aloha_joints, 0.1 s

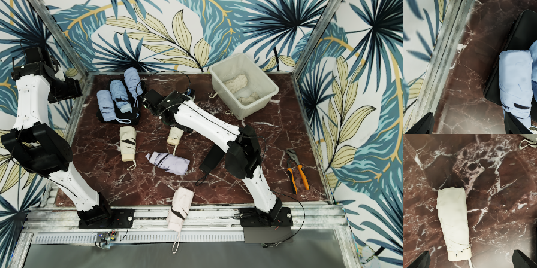R joints 52 126 122 -75 30 77, 351 14 160, 48 -16 -86, -44 -89 -8, 82. L joints 20 111 110 -64 1 0, 440 463 201, 40 15 -91, 34 -94 0, 71. Camera -98 -43 881, 47 -2 -88, -1 -100 1
[0.346, 1.931, 1.924, -1.109, 0.011, -0.004, 0.75, 0.912, 2.194, 2.130, -1.313, 0.517, 1.345, 0.87]

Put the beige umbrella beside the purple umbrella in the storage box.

[0.346, 1.931, 1.924, -1.109, 0.011, -0.004, 0.77, 0.963, 2.327, 2.164, -1.267, 0.511, 1.293, 0.87]
